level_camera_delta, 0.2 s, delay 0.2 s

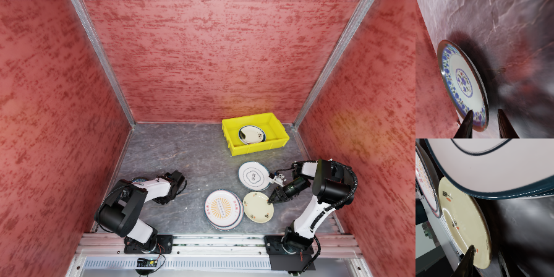R 332 864 307, -69 68 -25, 64 73 22, 27. L -281 861 339, -68 69 25, 65 73 -23, 29. Camera 889, 1 77 64, 100 -1 0

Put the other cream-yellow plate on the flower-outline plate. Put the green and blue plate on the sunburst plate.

R488503496500499499491 L486505503500501500488
